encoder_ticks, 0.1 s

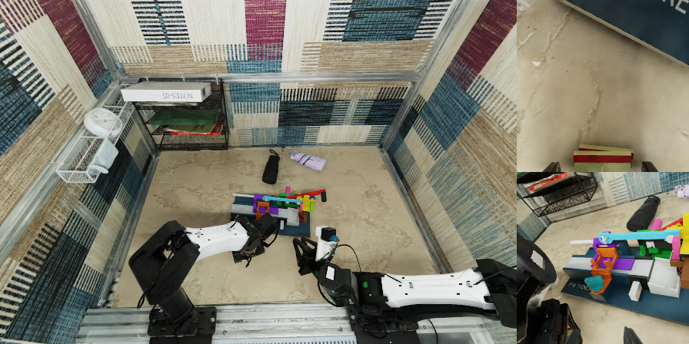R joints 79 58 19 16 51 43, 181 -57 168, 87 43 -26, 30 -86 -42, 29. L joints -50 95 51 -41 -13 -68, 211 113 20, 21 8 -97, 33 -94 0, 52. Camera -109 69 863, 63 0 -78, -2 -100 -1
2948,2709,2269,2229,2624,2540,29,1476,3126,2630,1582,1903,1272,52

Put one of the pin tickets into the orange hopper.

2948,2709,2269,2229,2624,2540,29,1476,3129,2631,1586,1910,1275,51
